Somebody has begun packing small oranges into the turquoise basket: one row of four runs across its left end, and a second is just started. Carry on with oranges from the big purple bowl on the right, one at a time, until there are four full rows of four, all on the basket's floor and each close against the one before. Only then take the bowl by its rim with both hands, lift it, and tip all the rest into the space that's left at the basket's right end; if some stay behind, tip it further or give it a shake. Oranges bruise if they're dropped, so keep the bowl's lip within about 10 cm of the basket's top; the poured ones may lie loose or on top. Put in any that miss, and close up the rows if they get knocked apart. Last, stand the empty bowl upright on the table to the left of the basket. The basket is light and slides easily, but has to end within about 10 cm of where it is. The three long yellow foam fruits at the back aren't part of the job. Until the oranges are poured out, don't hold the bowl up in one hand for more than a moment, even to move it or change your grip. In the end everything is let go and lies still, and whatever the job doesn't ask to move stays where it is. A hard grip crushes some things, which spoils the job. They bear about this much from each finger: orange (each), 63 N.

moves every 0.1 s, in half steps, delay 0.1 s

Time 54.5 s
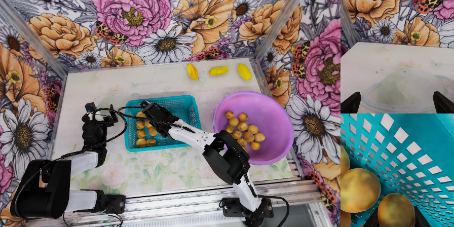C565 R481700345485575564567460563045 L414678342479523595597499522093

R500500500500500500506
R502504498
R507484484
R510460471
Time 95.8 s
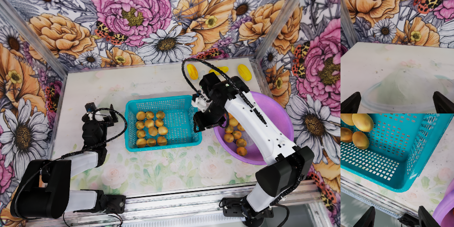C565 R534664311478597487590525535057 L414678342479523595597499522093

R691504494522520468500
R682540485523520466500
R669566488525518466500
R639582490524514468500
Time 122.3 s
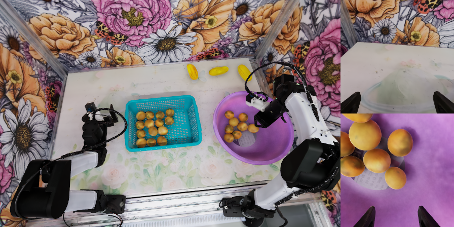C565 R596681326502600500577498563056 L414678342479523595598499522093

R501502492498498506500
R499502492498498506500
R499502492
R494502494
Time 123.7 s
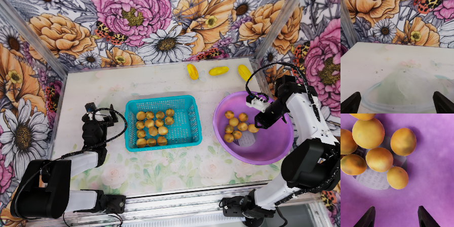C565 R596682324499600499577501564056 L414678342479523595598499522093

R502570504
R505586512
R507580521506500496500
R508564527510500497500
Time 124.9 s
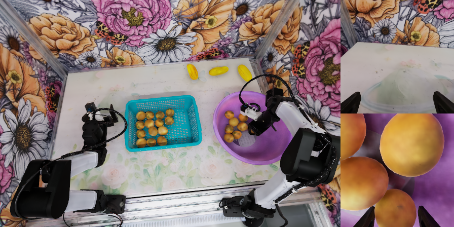C565 R597701324500600498577502563056 L414678342479523595598499522093

R498500506
R498500504
hold
hold
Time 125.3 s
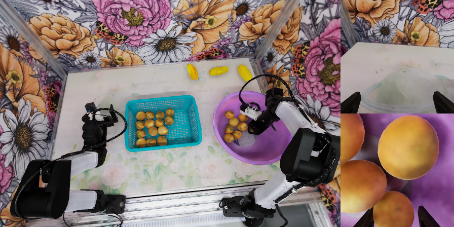C565 R597701324500600499577501564056 L414678342479523595598499522093

hold
R500500500500500500495
R500500500500500500495
R500500500500500500492
R500500500500500500492
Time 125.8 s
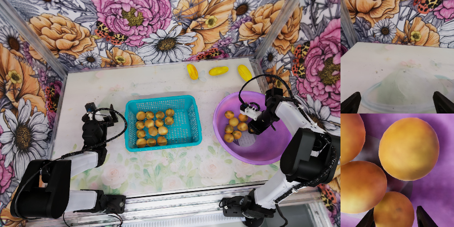C565 R596701324499600499577501564050 L414678342479523595598499522093

R502500500500500498492
R502500500500500498492
R502476500500500498492
R502452500500500498492
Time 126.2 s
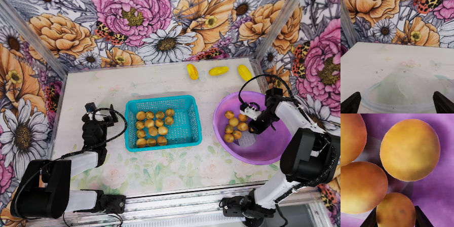C565 R596701324499600499577501564044 L414678342479523595598499522093

R490406499500500498492
R478364502502500498495
R458330499506498498506
R441314490
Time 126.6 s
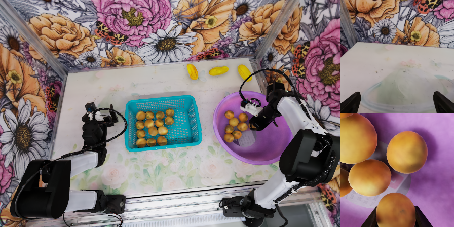C565 R594689327499600499576501565044 L414678342479523595598499522093

R415322478504500500500
R396338470
R370384462498504504500
R354420461498506504500
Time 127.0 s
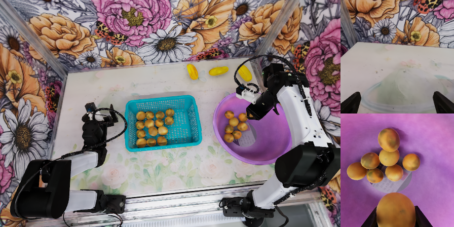C565 R577666329500600503573498569044 L414678342479523595598499522093

R346460463498508504500
R345476475502510504500
R347484487506512504500
R346492497508514505500
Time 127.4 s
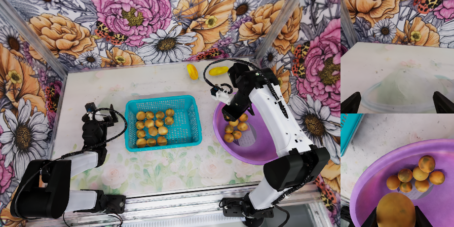C565 R550664324499600501570500572044 L414678342479523595598499522093

R345504503508514505500
R343510505508514505500
R349522509506514504500
R353532511506514502500
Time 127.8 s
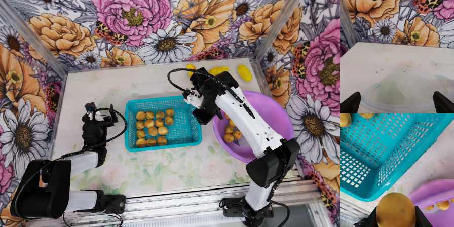C565 R523668322499600501569500572044 L414678342479523595598499522093

R379546513502514500500
R401552511500514498500
R439534512500514498500
R463512513502512500500
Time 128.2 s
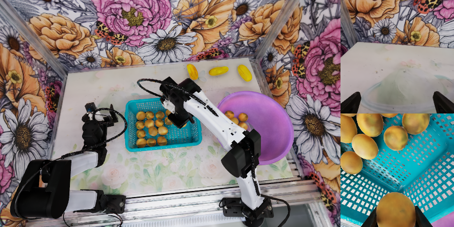C565 R505680322502600497571501570044 L414678342479523595598499522093

R483492511504510502500
R491484507506506502500
R496482504
R496484502
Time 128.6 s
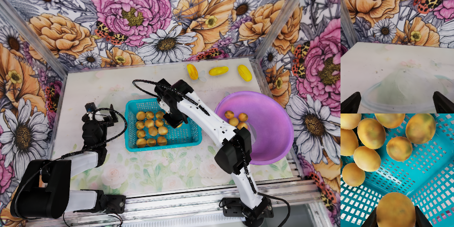C565 R503681323502600498573501568044 L414678342479523595598499522093

R498484504
R500484504
R500484504
R500484504
R500484504
R500486504
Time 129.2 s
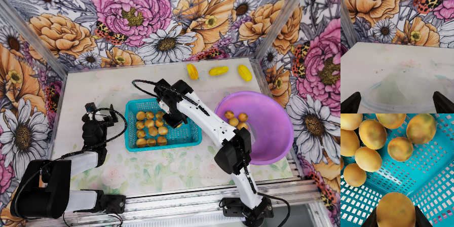C565 R502680323501600498574501568044 L414678342479523595598499522093

R500490500
R502494500
R502494500
R502496500
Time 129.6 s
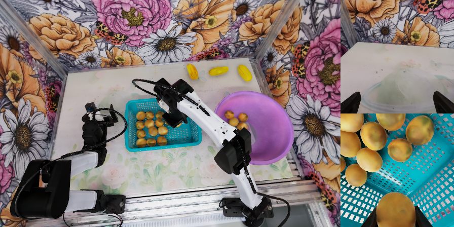C565 R502680323501600499574500567044 L414678342479523595598499522093

R500496500
R500496500
R500496500
R500496500
R500496500
R500496500
R500496500
R500496500
R500518498
R500540498
R496566496
R488578501
R481566509506500504500
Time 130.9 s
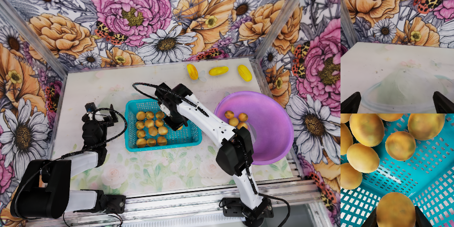C565 R504689321504600496574500568044 L414678342479523595598499522093

R477548512508500507500
R479532515508500507500
R485534509504500504500
R490536505
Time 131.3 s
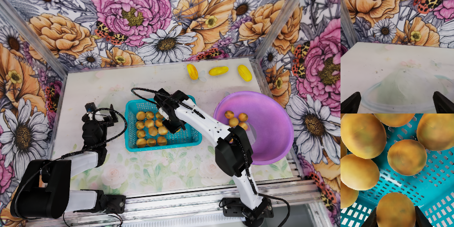C565 R501694322501600499573500568044 L414678342479523595598499522093

R492538503
R494534502
R498532498
R500528498
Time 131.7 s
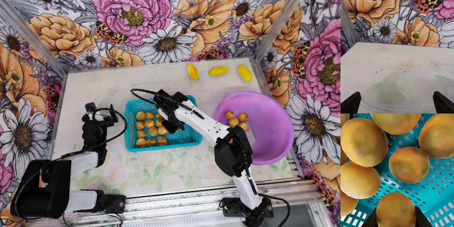C565 R500695323500600500573500568044 L414678342479523595598499522093

R500526496
R502526496
R502526496
R502524496
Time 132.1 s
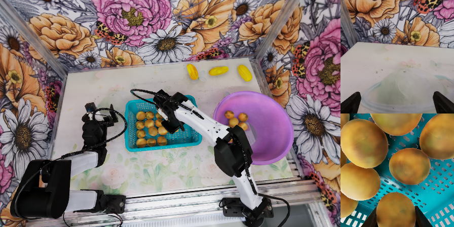C565 R500696323500600500573500568044 L414678342479523595598499522093

R502520498
R500518498
R500514498
R500506498
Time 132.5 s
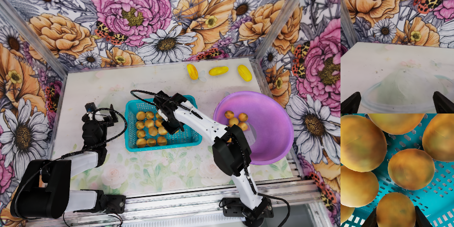C565 R500699322501600499573500568044 L414678342479523595598499522093

hold
hold
hold
R500498500500500500516
R500496500500500500516
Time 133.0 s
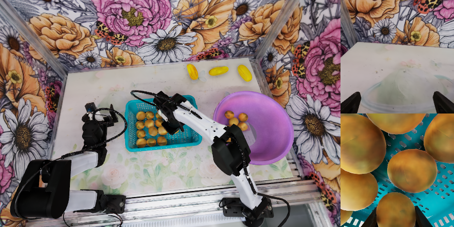C565 R500699322501600499573500568048 L414678342479523595598499522093

R500498500500500500510
hold
R500472500
R502444500
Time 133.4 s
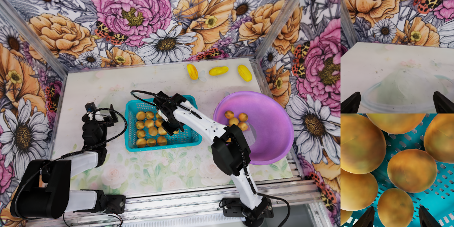C565 R500699322501600499573500568058 L414678342479523595598499522093

R512396499504500504500
R524360496508500507500
R565344487509516515500
R597328483510532523500
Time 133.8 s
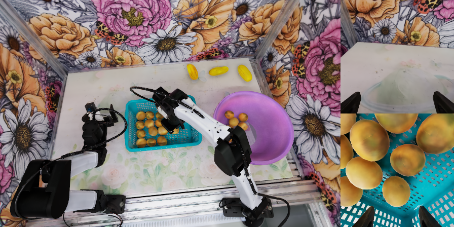C565 R501687322500600500574500568058 L414678342479523595598499522093

R642352480508558531500
R664392478501578536500
R668438474497588538500
R656456481497590542500
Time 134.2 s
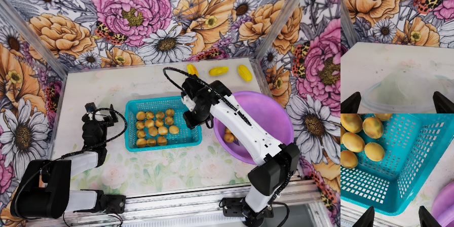C565 R529667317488599503592510537058 L414678342479523595598499522093

R644474484503592546500
R642484484504594548500
R632518476506596551500
R620542475508596551500
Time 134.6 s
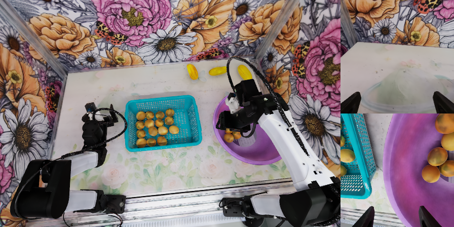C565 R557667312473596511595528484058 L414678342479523595598499522093

R588562478511584545500
R565562491513570539500
R535540509518548527500
R521520520519532519500
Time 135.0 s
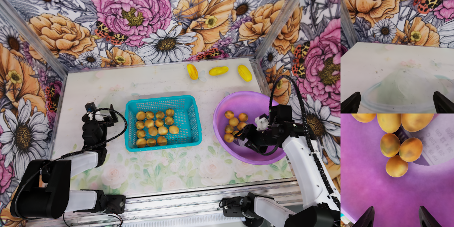C565 R571681303464591521573542445058 L414678342479523595598499522093

R510498527519518511500
R504488526518508507500
R501484520516504505500
R501484516514502505500
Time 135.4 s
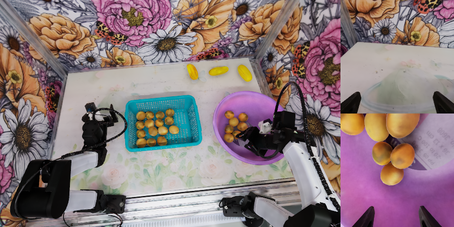C565 R572683305463589527567546442058 L414678342479523595598499522093

R501486512512502503500
R501488510512500503500
R499490508510500503500
R500494506506500502500
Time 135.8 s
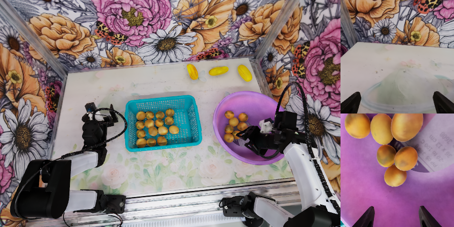C565 R572681306462587531566549443058 L414678342479523595598499522093

R500496504
hold
hold
hold
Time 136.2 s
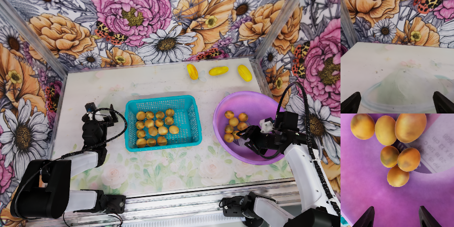C565 R572681307461586532566550444058 L414678342479523595598499522093

R493520508
R487540515
R476566524
R469582534
R475572536
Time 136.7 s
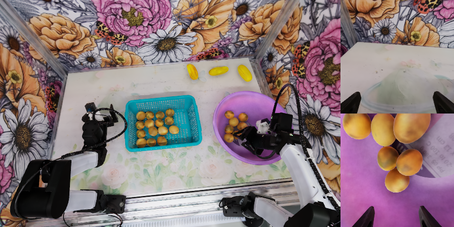C565 R569689308459586530566551444058 L414678342479523595598499522093

R485556537
R494536534504504494500
R494532526504504494500
R495532518500504494500
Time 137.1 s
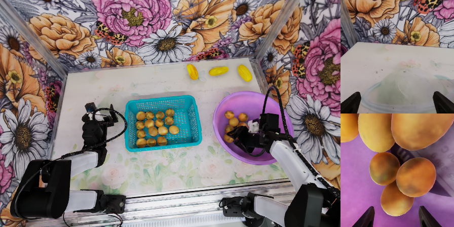C565 R566695312459586532566552445058 L414678342479523595598499522093

R495534514498504496500
R497526510496502496500
R500520506496502496500
R502514502496502494500
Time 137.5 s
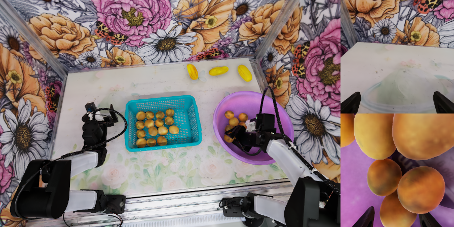C565 R565698314459585533565552445058 L414678342479523595598499522093

R502512502496502494500
R502514500496502496500
R500514498
R502512498
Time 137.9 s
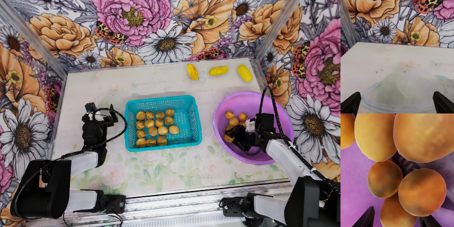C565 R565698314461586533565551444058 L414678342479523595598499522093

R500508498
R502504498
hold
hold
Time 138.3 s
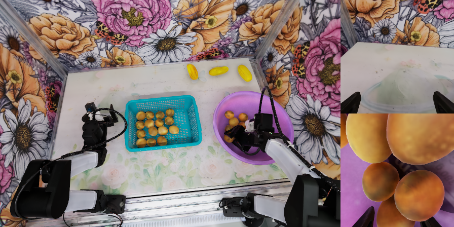C565 R565699314462587532566550444058 L414678342479523595598499522093

R500500500500500500495
R500500500500500500495
R500500500500500500492
R498500500500500500492
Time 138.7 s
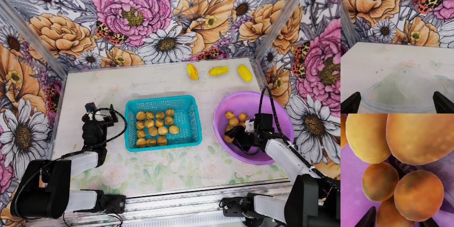C565 R565699314462587532566550444052 L414678342479523595598499522093

R500500500500500500492
R500500500500500500492
R507474492500500500492
R515450483500500500492
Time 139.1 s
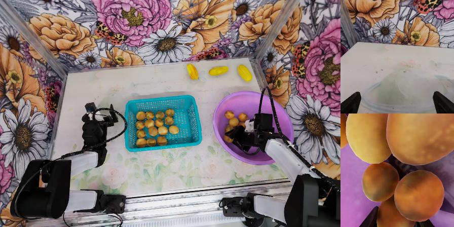C565 R565699314462587532566550444046 L414678342479523595598499522093

R520398479500484500492
R521350483502468500495
R504310496506444502506
R483302485504426506500
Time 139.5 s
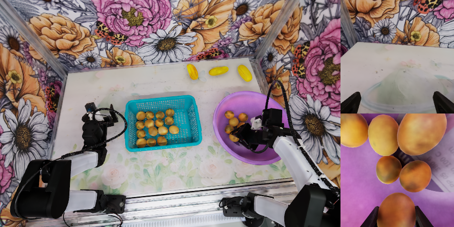C565 R570682315462588530572548450045 L414678342479523595598499522093

R422344464493406510500
R373390451485396511500
R328450443479396513500
R315482448483406513500
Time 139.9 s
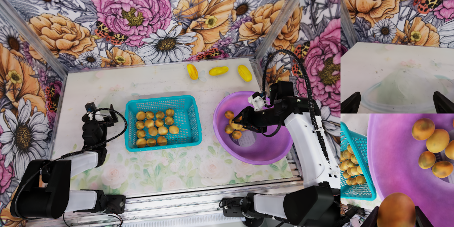C565 R555662316453588508587548489045 L414678342479523595598499522093

R320500463487420511500
R325504477493426512500
R330514490497436512500
R334526492497442512500
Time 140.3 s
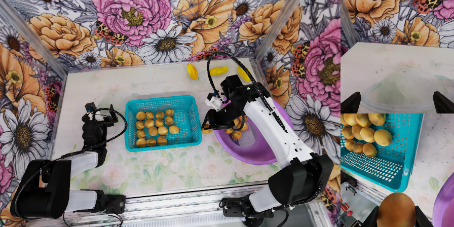C565 R525667312454587482584549524045 L414678342479523595598499522093

R358540492497464512500
R378546495499482512500
R418530498501496512500
R446514502501504510500
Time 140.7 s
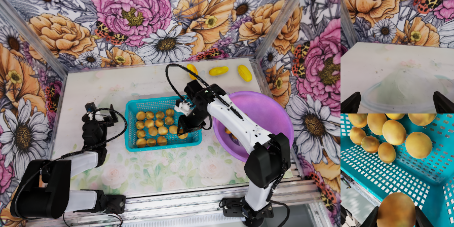C565 R505677310458587474578549539045 L414678342479523595598499522093

R468504502497506510500
R478502498495504508500
R484500495494502506500
R489498491494500506500
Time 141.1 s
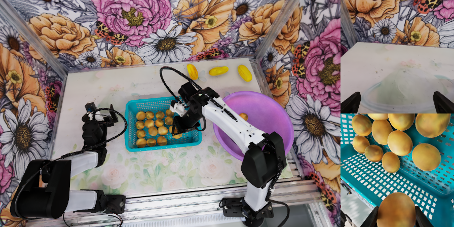C565 R502679311456587477578550538045 L414678342479523595598499522093

R491494489492500505500
R493492489492500505500
R493492489492500505500
R493490489494500506500
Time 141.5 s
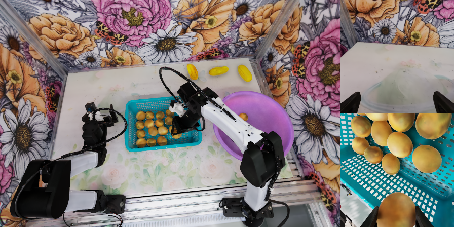C565 R501679311456586476578550537045 L414678342479523595598499522093

R495490492494500506500
R494490494496500504500
R496492496
R498494498
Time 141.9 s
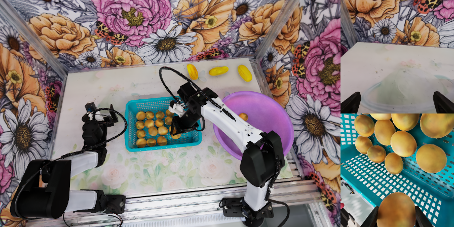C565 R501679310454585474577553536045 L414678342479523595598499522093

R500494500
R500494502
R500494502
R500496502
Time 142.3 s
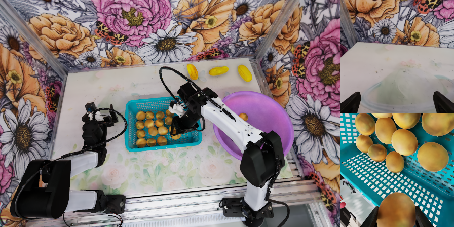C565 R500678310454585474577553536045 L414678342479523595598499522093

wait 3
R496520504
R491540507
R488570505
R488598501
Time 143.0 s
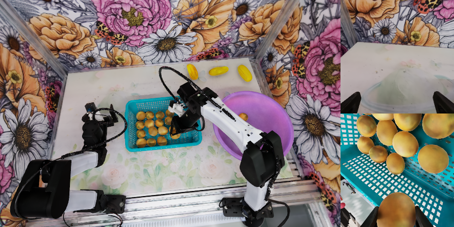C565 R500680311453585475576553537045 L414678342479523595598499522093

R492594497
R492576499
R492550503
R494540504
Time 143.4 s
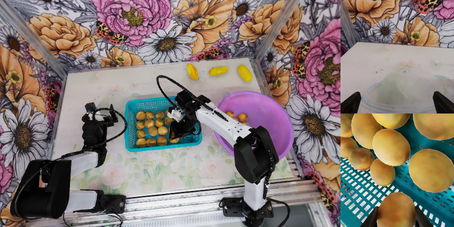C565 R498692310454585473577553536045 L414678342479523595598499522093

R496542500
R500544496
R502538494
R502530494
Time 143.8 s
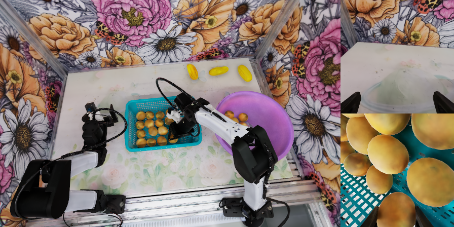C565 R498695310454585474577553537045 L414678342479523595598499522093

R502522496
R504520494
R504520494
R507520492
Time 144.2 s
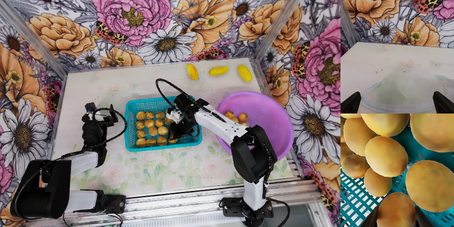C565 R497696310453585475576553537045 L414678342479523595598499522093

R504518494
R504512496
R502506500
hold
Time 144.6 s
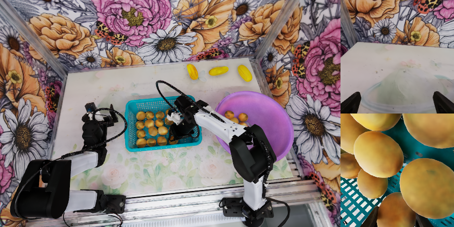C565 R498698309454585474577553536045 L414678342479523595598499522093

hold
hold
hold
R502500500500498500516
R502500500500498500516
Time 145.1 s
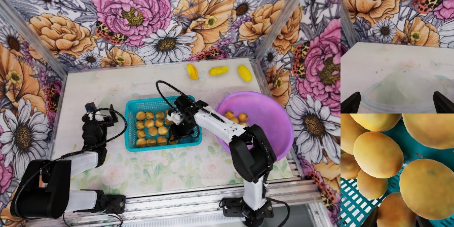C565 R498698309454585474577553536050 L414678342479523595598499522093

R502500500500498500510
hold
hold
hold
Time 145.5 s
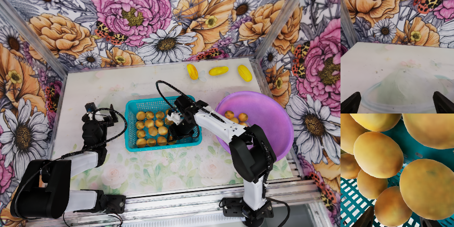C565 R498698309454585474577553536060 L414678342479523595598499522093

R510476507
R517454511
R523406516500512498500
R527366518500524496500
